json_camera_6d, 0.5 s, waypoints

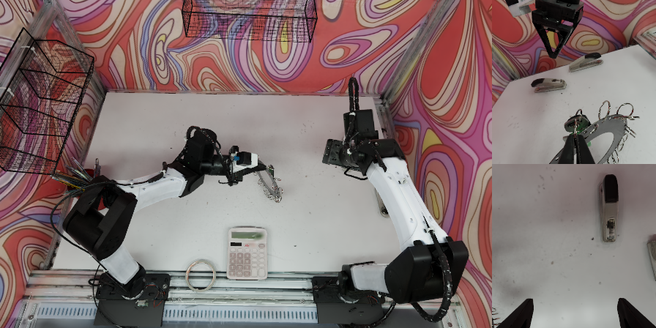R 274 -21 868, 5 1 100, 97 22 -5, 72. L 42 10 851, 97 6 23, -1 98 -20, 1. Camera 932, 1 -50 -87
{"right": {"position": [0.274, -0.021, 0.868], "rotation": [0.221, -0.975, -0.005, 0.974, 0.221, -0.046], "gripper": 0.072}, "left": {"position": [0.042, 0.010, 0.851], "rotation": [0.239, -0.190, -0.952, -0.015, 0.980, -0.199], "gripper": 0.001}}

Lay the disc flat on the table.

{"right": {"position": [0.315, -0.033, 0.952], "rotation": [0.181, -0.983, -0.041, 0.982, 0.183, -0.055], "gripper": 0.072}, "left": {"position": [0.045, -0.026, 0.890], "rotation": [0.265, -0.449, -0.853, 0.125, 0.894, -0.431], "gripper": 0.000}}
